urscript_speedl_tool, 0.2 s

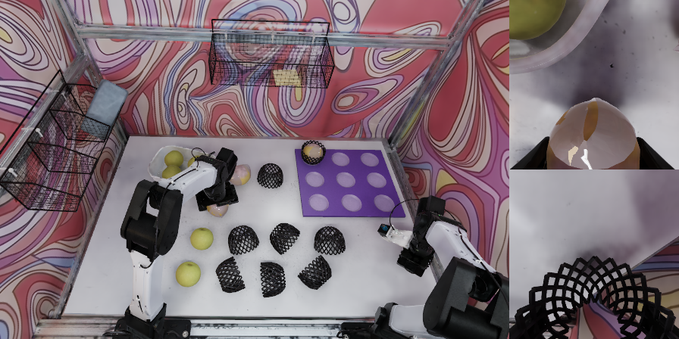R 510 819 324, 36 93 5, 59 -27 76, 89. L -105 840 508, -5 99 15, 96 0 29, 76. Camera 886, 2 78 62, 100 -3 0

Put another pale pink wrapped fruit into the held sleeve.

speedl(in_tool([0.116, 0.008, -0.074, -0.02, 0.54, 0.00]), a=5) # right
rq_move(46) # right
speedl(in_tool([0.009, 0.060, -0.058, -0.41, 0.22, 0.43]), a=5) # left
rq_move(61) # left
